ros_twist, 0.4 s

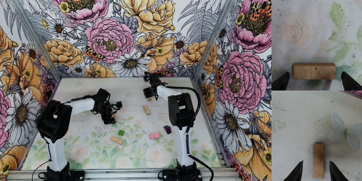R 533 -159 59, 52 22 -83, 40 -92 0, 48. L 360 91 28, 13 -38 -92, -95 -32 0, 93. Camera -139 -58 884, 65 -1 -76, -1 -100 0

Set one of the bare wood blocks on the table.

right_twist: {linear: {x: 0.000, y: 0.000, z: 0.000}, angular: {x: 0.00, y: 0.00, z: 0.00}}
right_gripper: {position: 0.047}
left_twist: {linear: {x: -0.001, y: 0.000, z: -0.021}, angular: {x: 0.02, y: 0.01, z: 0.00}}
left_gripper: {position: 0.093}
